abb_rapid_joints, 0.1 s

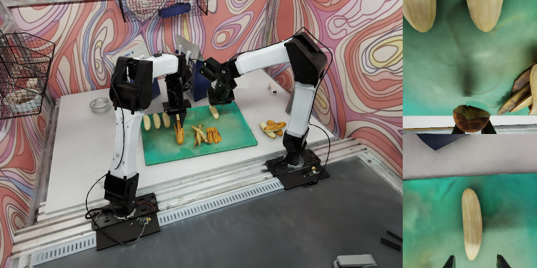R joints 36 94 64 -39 19 40, 329 -132 90, 47 -6 -88, -14 -99 -1, 39. L joints -40 120 102 -82 7 -34, 261 56 81, -22 3 -97, -9 -100 -1, 16. Camera -475 210 709, 70 -23 -67, -32 -95 -1
T_ROB_R: MoveAbsJ [36.5,94.3,64.5,-38.6,19.0,40.4], vmax, fine, tool0;
T_ROB_R: g_MoveTo 38.7;
T_ROB_L: MoveAbsJ [-40.4,120.3,101.5,-81.8,6.6,-34.2], vmax, fine, tool0;
T_ROB_L: g_MoveTo 16.4;

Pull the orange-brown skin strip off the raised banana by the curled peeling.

T_ROB_R: MoveAbsJ [37.6,89.4,62.4,-45.7,23.1,52.5], vmax, fine, tool0;
T_ROB_R: g_MoveTo 39.7;
T_ROB_L: MoveAbsJ [-40.9,121.5,99.6,-79.3,7.7,-35.5], vmax, fine, tool0;
T_ROB_L: g_MoveTo 15.2;
